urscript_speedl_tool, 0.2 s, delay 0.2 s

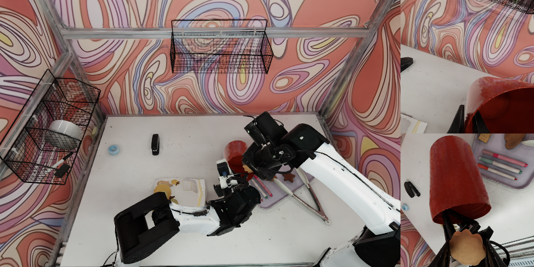R 150 624 382, -22 92 32, 72 38 -58, 40. L 82 697 427, -14 9 99, 94 -28 17, 11. Camera 890, -1 77 64, 100 1 0

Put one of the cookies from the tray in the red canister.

speedl(in_tool([0.007, -0.004, 0.093, 0.00, 0.00, 0.00]), a=5) # right
rq_move(173) # right
speedl(in_tool([0.000, 0.000, 0.000, 0.00, 0.00, 0.00]), a=5) # left
rq_move(254) # left
